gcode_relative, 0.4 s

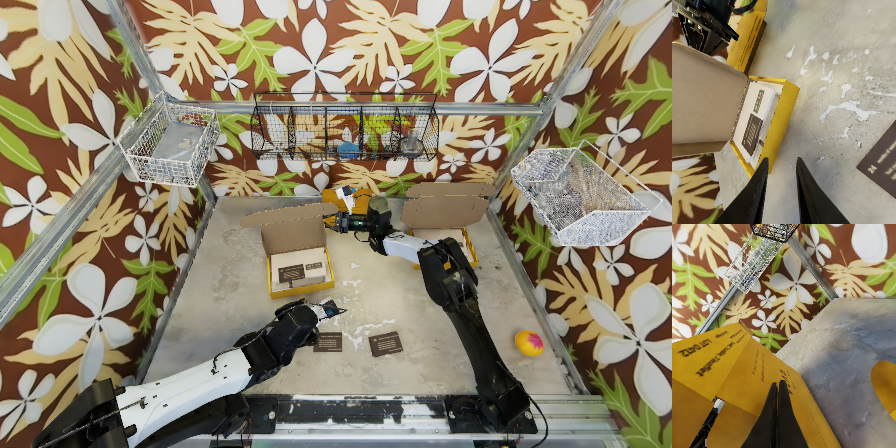R 498 110 151, 7 100 2, 69 -3 -72, 0. L 239 149 92, 78 -16 -60, -60 -45 -66, 29. Camera -50 64 802, 63 0 -77, 0 -100 0

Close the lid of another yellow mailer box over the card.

T1 G91 G1 X-41.0 Y-10.0 Z-14.3 A-1.5 B0.2 C6.8 S0.0
T2 G91 G1 X-5.3 Y-16.6 Z-10.5 A9.1 B-2.6 C0.2 S31.8
